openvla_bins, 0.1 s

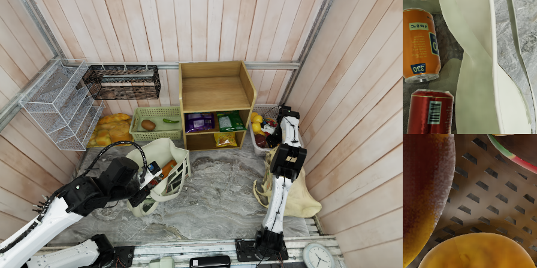R 404 56 1040, 8 55 83, 82 -51 27, 59. L -191 193 689, 39 18 90, 62 67 -40, 4. Camera 879, 0 -64 -77

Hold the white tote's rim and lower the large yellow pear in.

129 128 130 128 128 128 212 128 128 128 128 128 128 0
